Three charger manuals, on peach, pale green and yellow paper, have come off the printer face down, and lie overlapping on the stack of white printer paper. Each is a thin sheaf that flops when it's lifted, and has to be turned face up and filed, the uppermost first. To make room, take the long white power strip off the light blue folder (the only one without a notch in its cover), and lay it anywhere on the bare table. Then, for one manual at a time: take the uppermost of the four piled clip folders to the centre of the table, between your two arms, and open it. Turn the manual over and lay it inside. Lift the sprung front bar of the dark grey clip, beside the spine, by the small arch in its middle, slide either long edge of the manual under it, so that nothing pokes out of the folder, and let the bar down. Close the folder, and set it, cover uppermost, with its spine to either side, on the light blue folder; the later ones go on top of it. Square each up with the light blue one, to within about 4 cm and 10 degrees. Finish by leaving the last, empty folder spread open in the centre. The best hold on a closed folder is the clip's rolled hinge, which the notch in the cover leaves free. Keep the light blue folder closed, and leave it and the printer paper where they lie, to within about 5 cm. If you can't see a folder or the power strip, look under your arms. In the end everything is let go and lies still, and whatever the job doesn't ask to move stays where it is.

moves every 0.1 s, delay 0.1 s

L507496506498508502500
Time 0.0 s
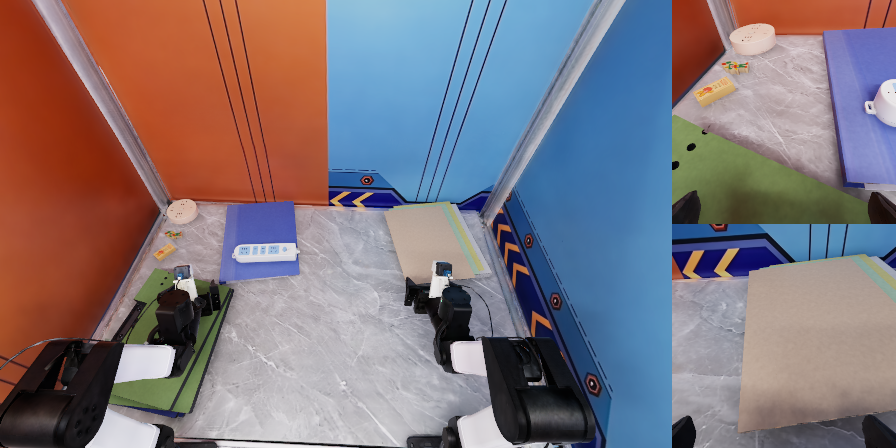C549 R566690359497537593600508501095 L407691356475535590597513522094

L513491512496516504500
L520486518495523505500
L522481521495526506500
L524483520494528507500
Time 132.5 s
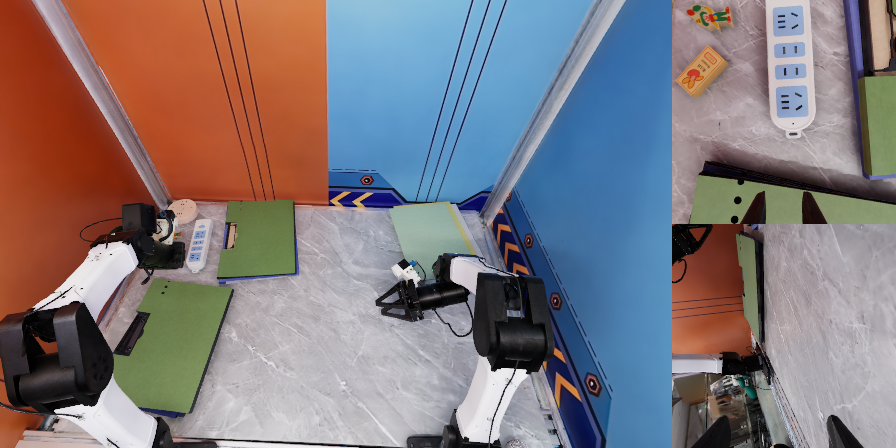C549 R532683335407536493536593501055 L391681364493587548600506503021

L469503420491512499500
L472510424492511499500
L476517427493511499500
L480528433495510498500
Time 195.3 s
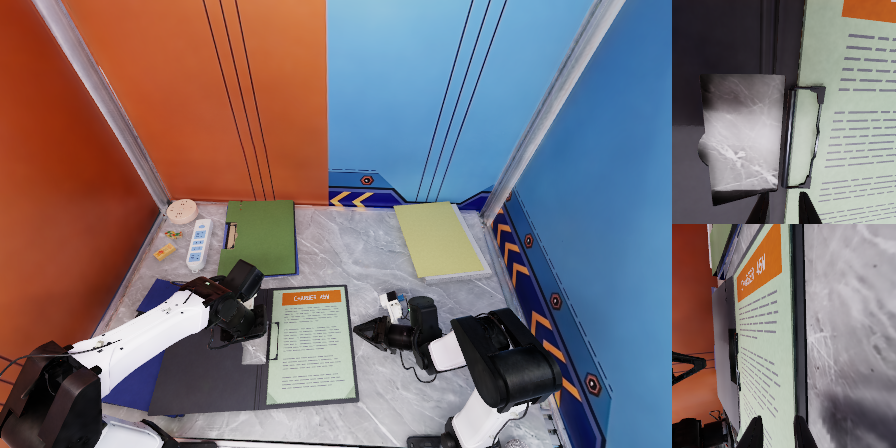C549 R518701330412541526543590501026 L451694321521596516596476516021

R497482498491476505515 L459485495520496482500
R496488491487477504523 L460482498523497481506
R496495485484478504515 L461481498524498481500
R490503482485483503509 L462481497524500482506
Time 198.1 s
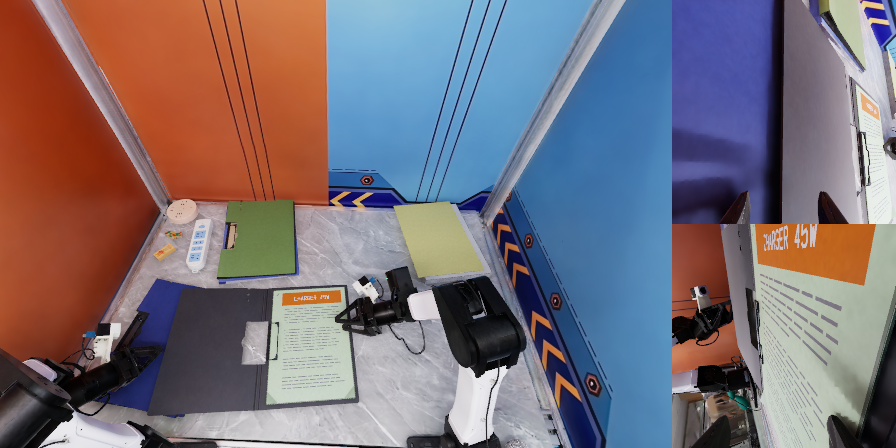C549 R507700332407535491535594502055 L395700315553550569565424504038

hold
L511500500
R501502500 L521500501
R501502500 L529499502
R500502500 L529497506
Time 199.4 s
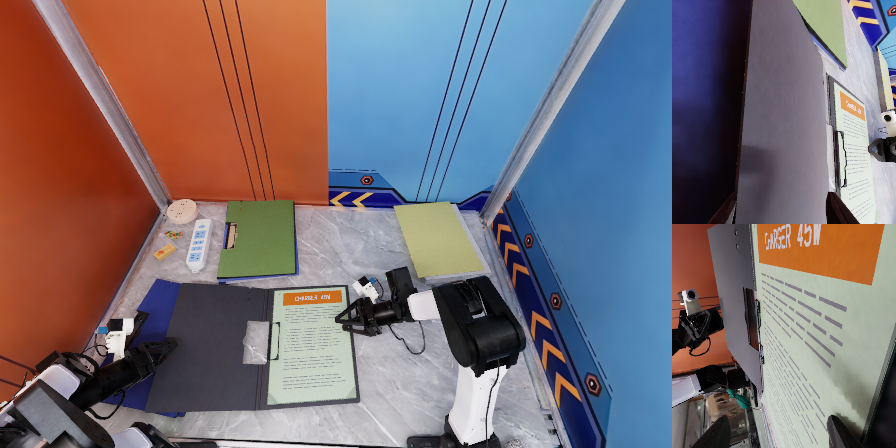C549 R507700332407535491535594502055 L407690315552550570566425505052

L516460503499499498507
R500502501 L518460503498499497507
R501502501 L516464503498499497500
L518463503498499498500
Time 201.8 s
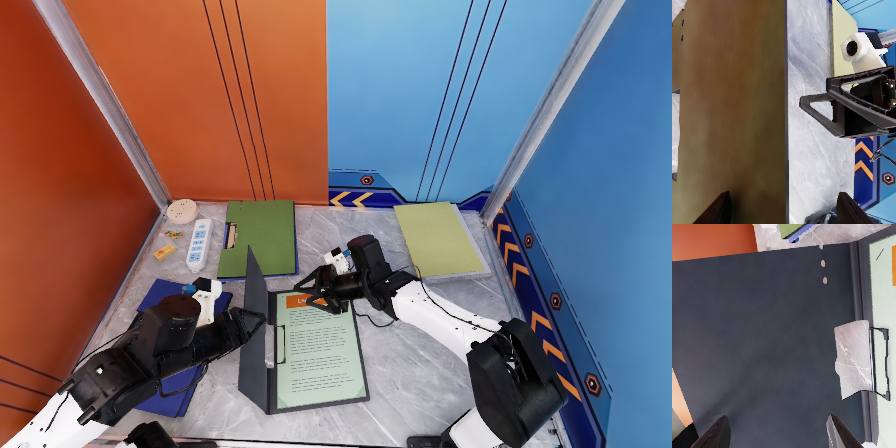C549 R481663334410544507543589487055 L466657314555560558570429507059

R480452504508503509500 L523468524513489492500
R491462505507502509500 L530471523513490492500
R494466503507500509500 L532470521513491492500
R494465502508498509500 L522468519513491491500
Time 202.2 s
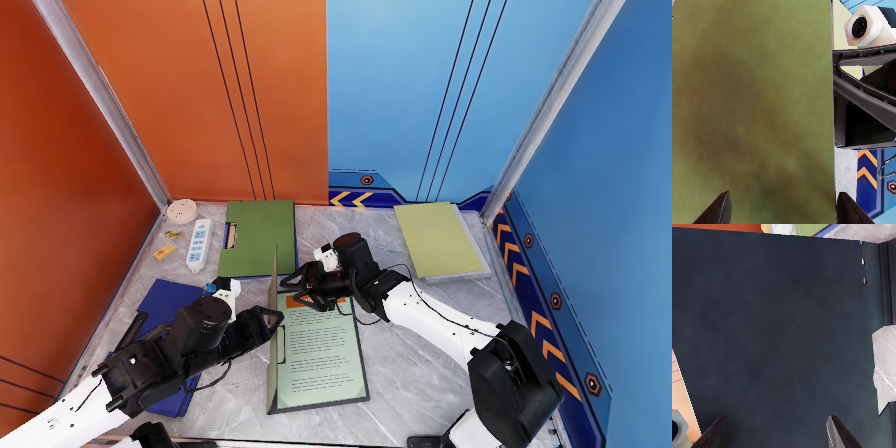C549 R477660334411544511542589486055 L475659315553561559572431507059

R495465501508497509500 L509466519512490490500
R508474501508495508500 L488461516512491490500
R521484502507493508500 L474460513512492491500
R533497501505492506500 L464461510511494492500
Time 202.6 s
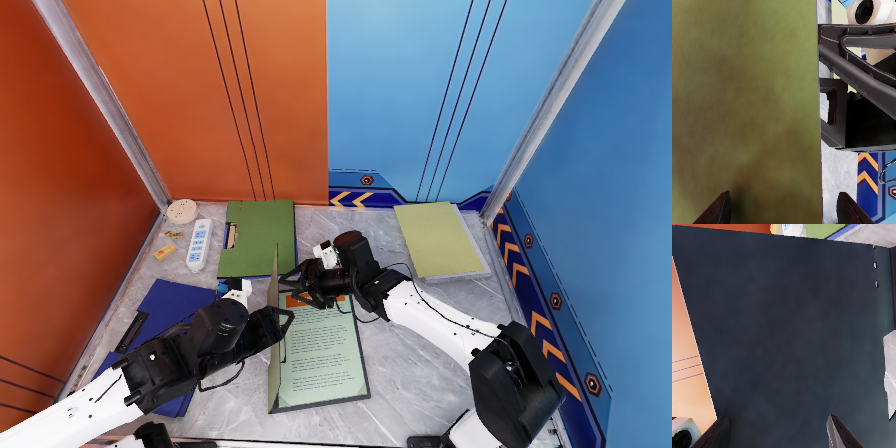C549 R478655336409539511538592490055 L474657318551558563569429509059

R538514499503491503500 L466474506509496498495
R537526494502489502500 L472490504506499503495
R533528490502488502500 L478500503504500507494
R530532490501487501500 L483507505504500510490
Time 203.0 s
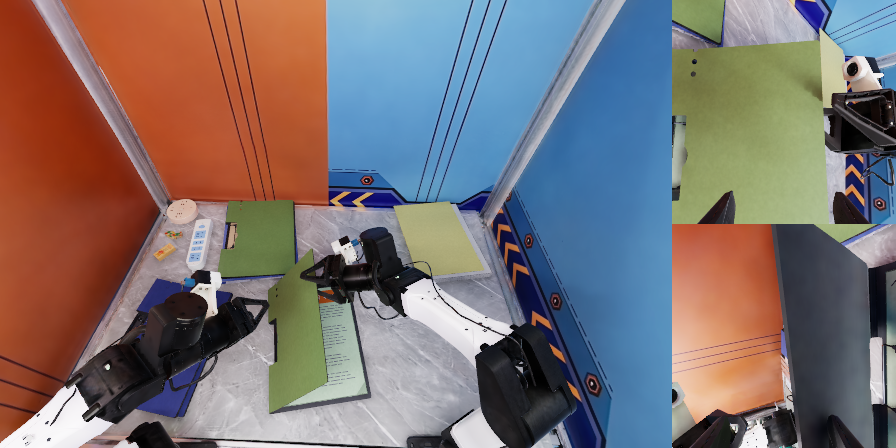C549 R491660339407537510536593494055 L463652319550555567569428508054

R528537490500487501500 L488512507503500513490
R526541490499487501500 L491515509504499515495
R525547488498488501500 L491516511505498516492
R522548487498488501500 L490517513506497517495
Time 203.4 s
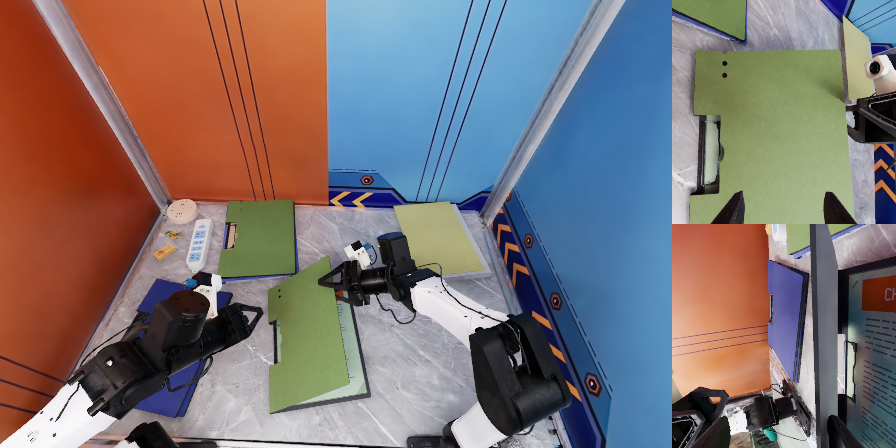C549 R500670340407537504537593498055 L461659319544564564578438508042

R520547486498488502500 L489516514506497517495
R517547486498489502500 L490516514507497518491
R515548486497490502500 L491516515507497519495
R512543485497491503500 L492515514507497518495
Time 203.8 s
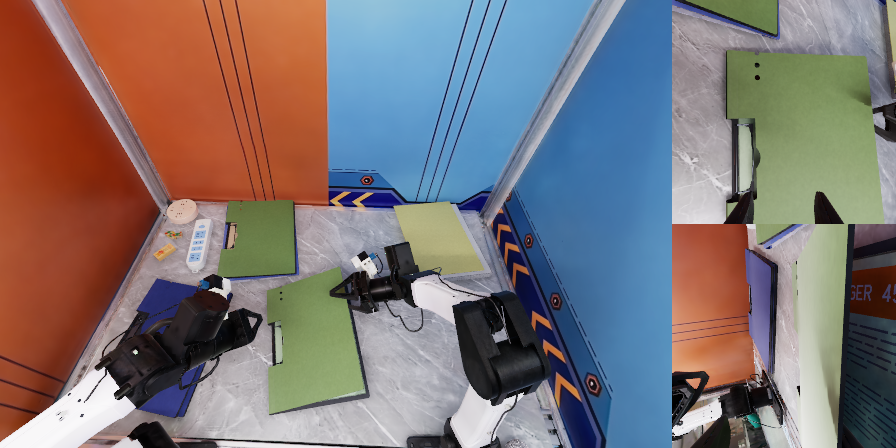C549 R505685340408538498538592501055 L459669320532572561589454508031

R508542485497492503500 L493521515507496519490
R505540486497494504500 L494526514507496521495
R503529486497495504500 L496518514508496516495
R503517487497496504500 L498517515509497515500
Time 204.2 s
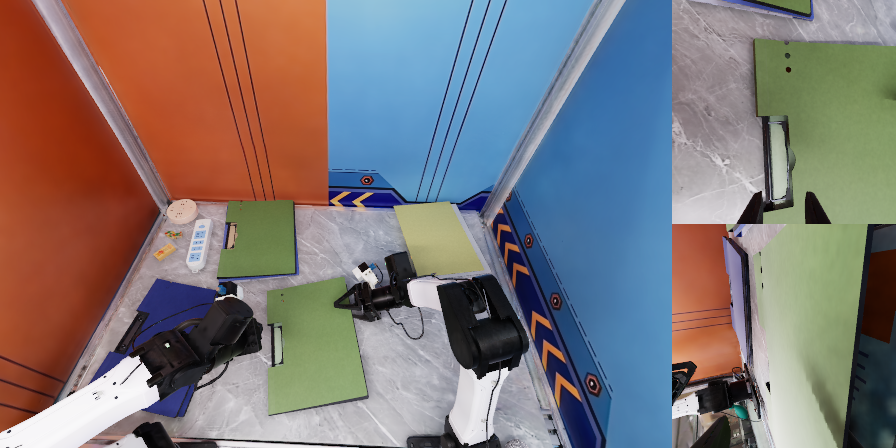C549 R507698339408539493539592502055 L457682319517581557597475507024

R503505490498497504500 L501517516510497514500
R503501491498498504500 L503516516509497513500
R509499491497498504500 L505522514508497514500
R515497492496498504500 L506522514508496514500
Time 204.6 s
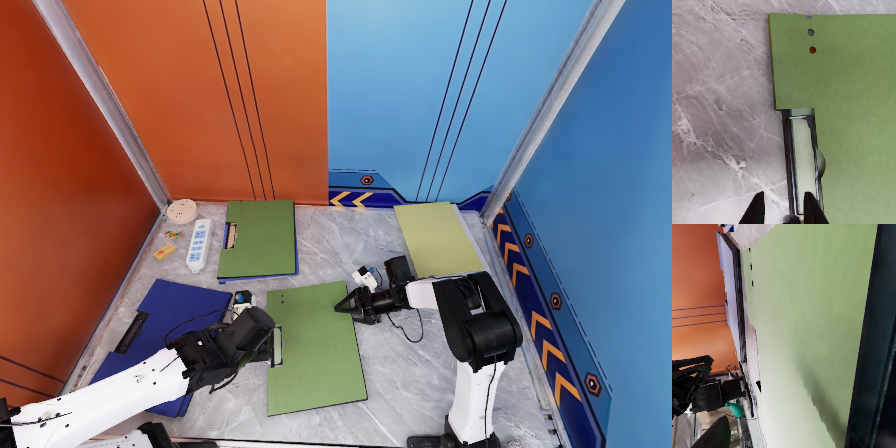C549 R507698339408539493539592504055 L458691319505583555599490505022

R519495491496498504500 L508523513508497513500
R522491492496498504500 L505511513509496508500
R524488492496497504500 L503496515512495502500
R522479491495497504500 L502486516513495499500
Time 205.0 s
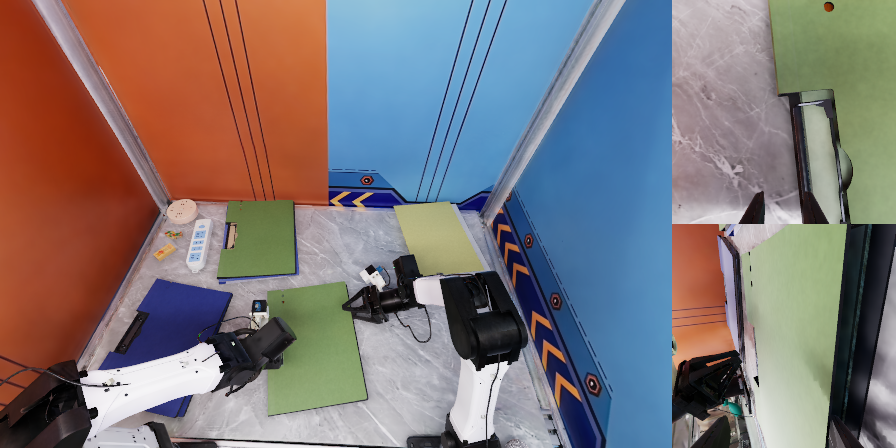C549 R514697340408539495539592505055 L459700319495585552600503503022

R517475489495497504500 L502486515512495499500
R512474485493497504500 L501487513511496499500
R506479483493497504500 L502488513511496499500
R505476487495498505500 L501489511509497499500
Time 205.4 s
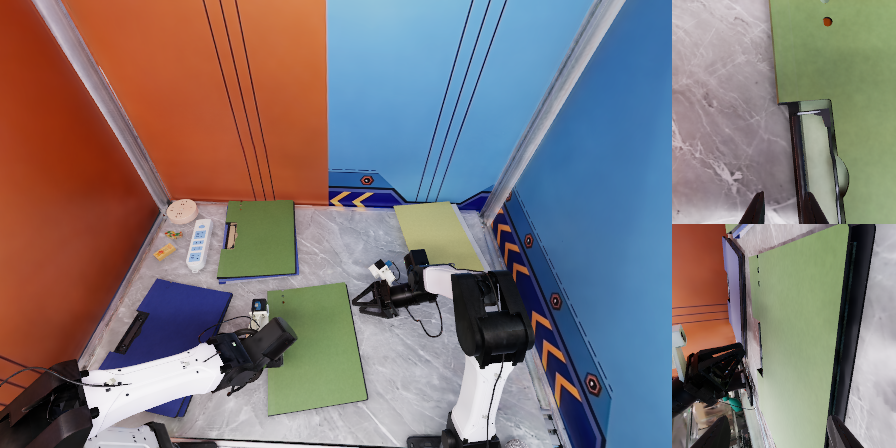C549 R519693341409540493539592505055 L460699320495583556600502505022

R505476489496499505500 L500491509507497500500
R505475491496499505500 L498494505505498500500
R505476492497499505500 L499496503
R504477492497499505500 L500498501
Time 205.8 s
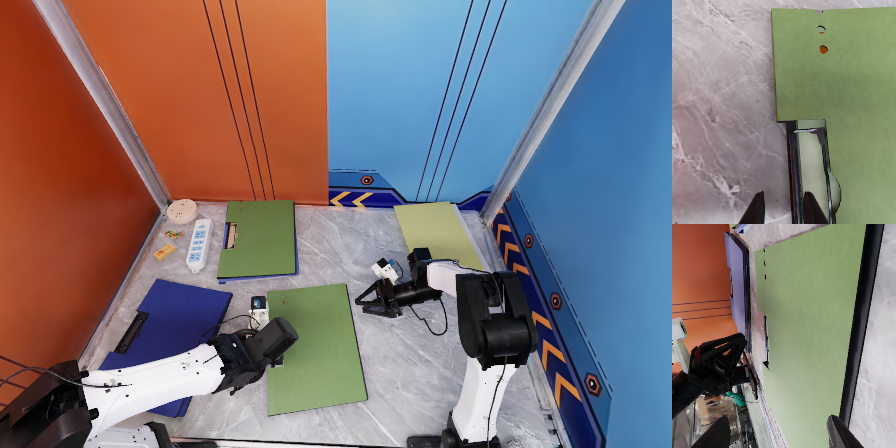C549 R521690340409540492539592505055 L460697322494579561600501508022

R504478491496500505500
R504477492496500505500 L499501499
R503478492496500505500 L499501498
R502480493497500505500 L499501498
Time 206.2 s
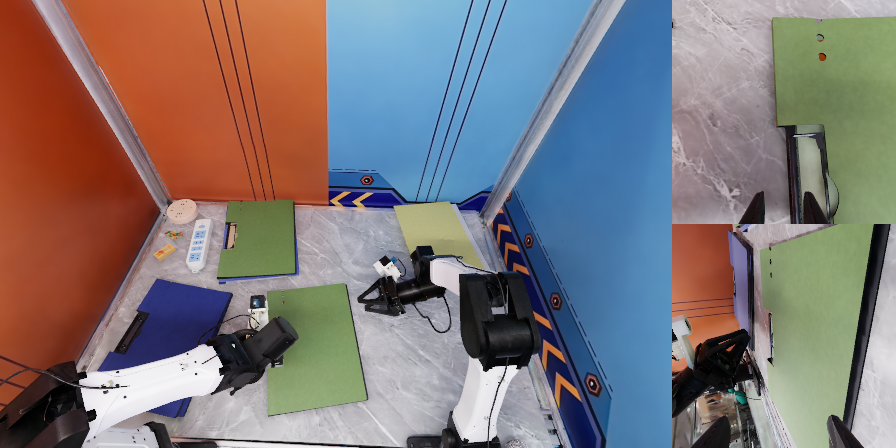C549 R522687340409540491539592505055 L460697323494578562600501508022

R501484492497500505500 L500501498
R500485492497500505500 L500501499
R500486493497500505500
R500486493497500505500
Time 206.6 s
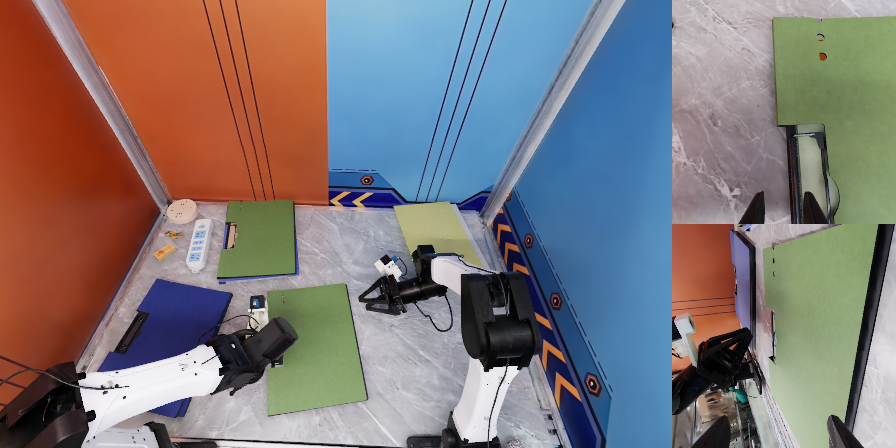C549 R522686340408539491539592505055 L460697323494578562600501508022

R500487495497501504500
R499491496497501503500
R499495498
R499499498
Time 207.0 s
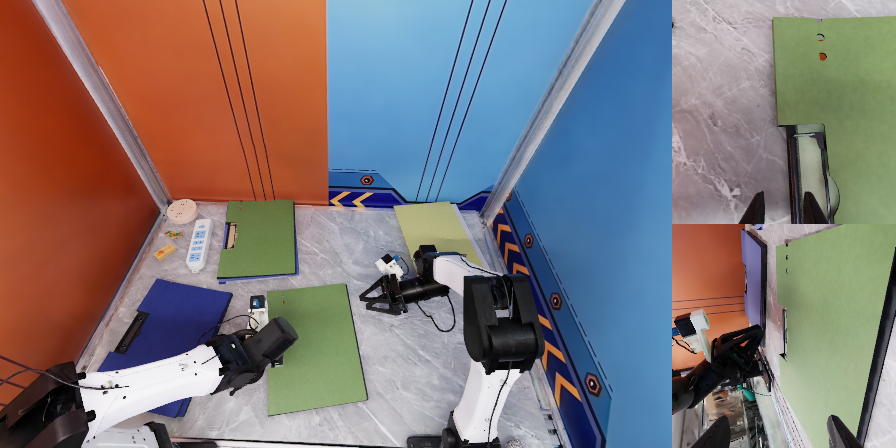C549 R522683339407535491535594504055 L460697323494578562600501508022

R500502499
R500503499
R500503500
R500503500
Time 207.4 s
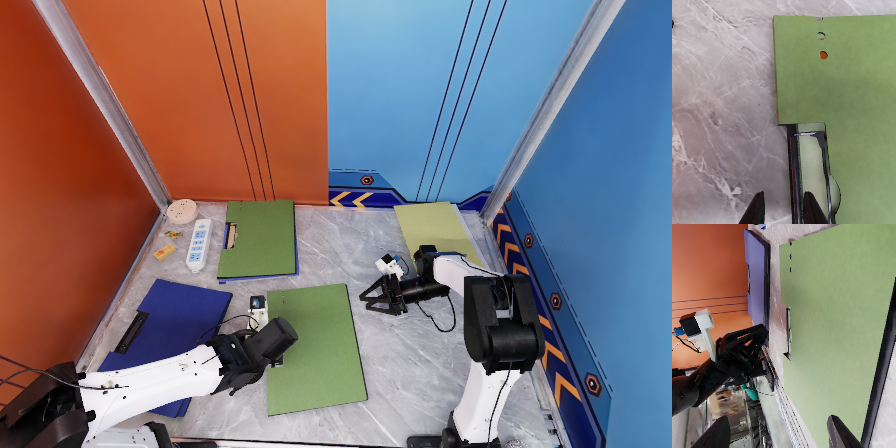C549 R522682338407535491535594502055 L460697322494579561600501508022

R500503500
R500503500
R500503500
R500503500
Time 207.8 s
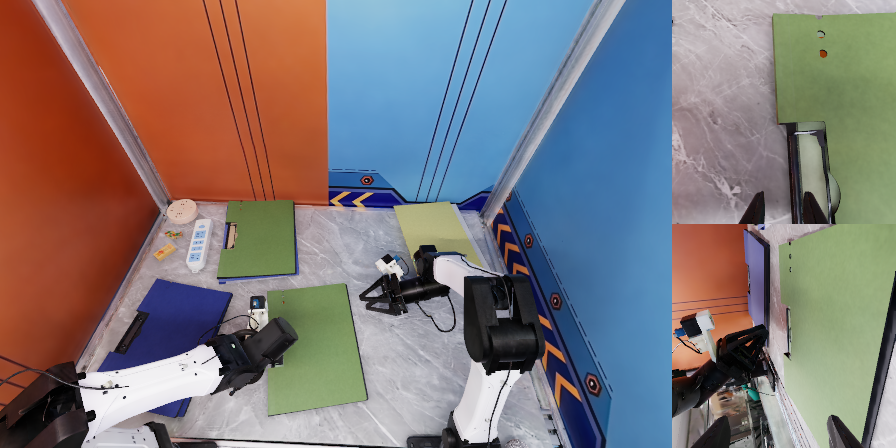C549 R522682338407535491535594502055 L460697322494579561600501508022

R500503500
R500503499
R500503499
R500503499
R500502499
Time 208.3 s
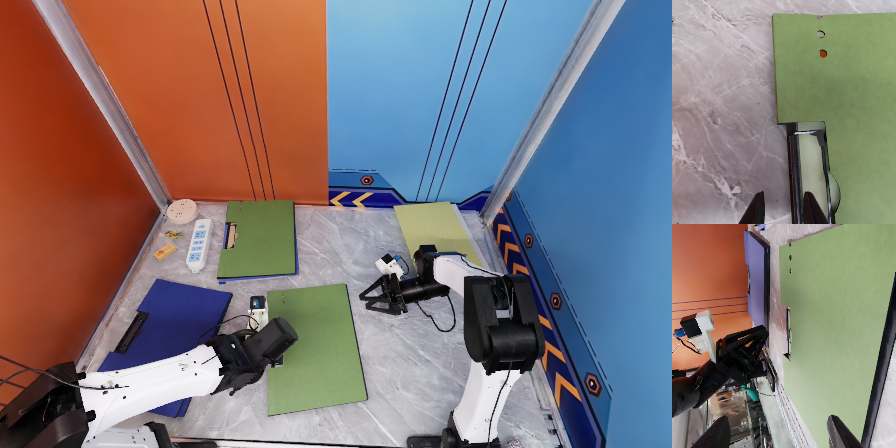C549 R522683339407535491535594502055 L460697322494579561600501508022

R500502498
R500502498
R500502499
hold
hold
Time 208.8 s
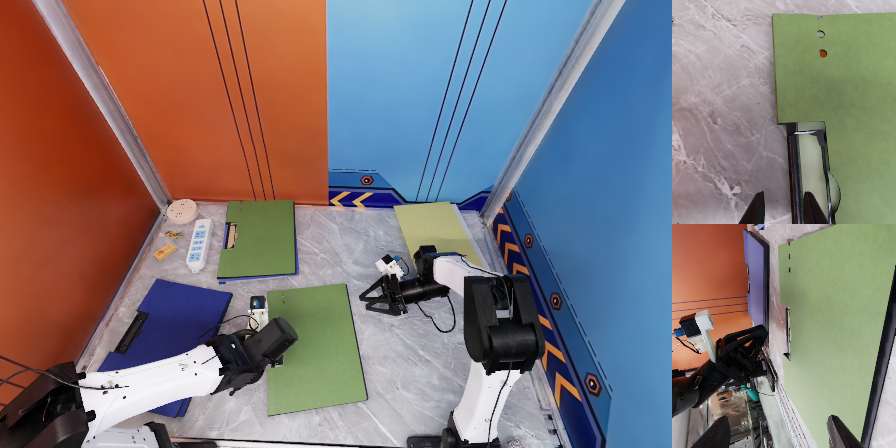C549 R522683338407535491535594502055 L460697322494579561600501508022

hold
L503506498500498500500
L506513496500496500500
L508518495500494500500
L508516497501493499500
L506510501503493498500
L504506504504494497500
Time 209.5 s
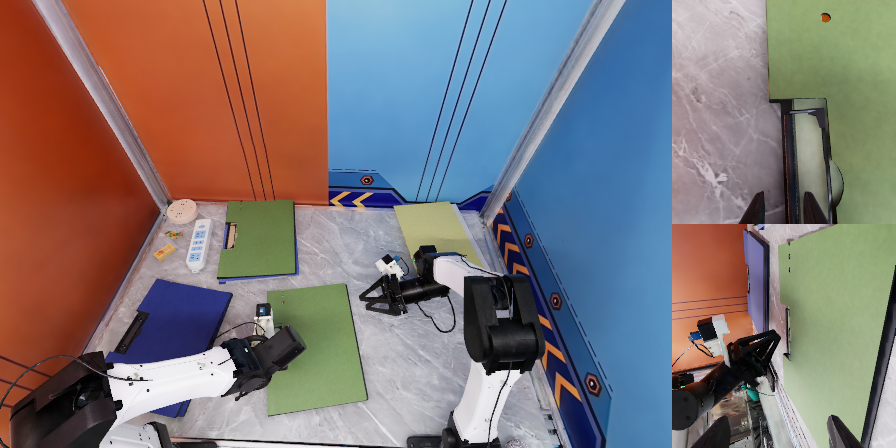C549 R522683338407535491535594502055 L462704319491581558599504510022

L503505505505495498500
L502506505504496498500
L500507504504497499500
L498508503503497500500
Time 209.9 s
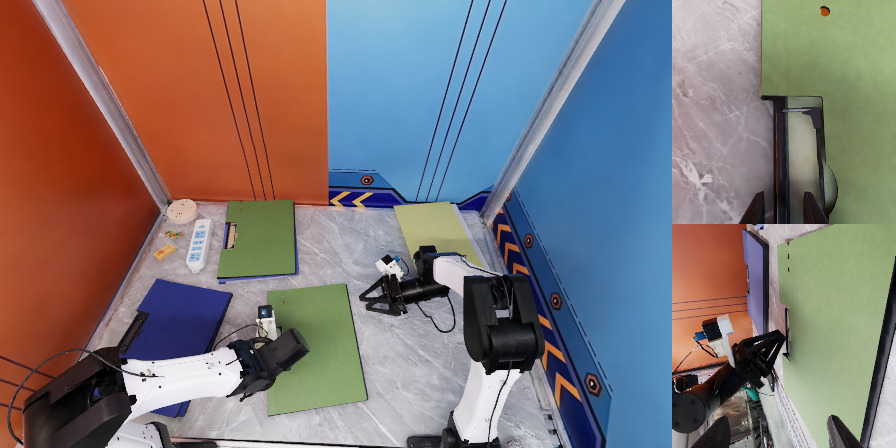C549 R522683338407535491535594502055 L463706320492581558599501512022

L497509502503498500500
L496508501503498501500
L496506501503498501500
L496503501503498501500
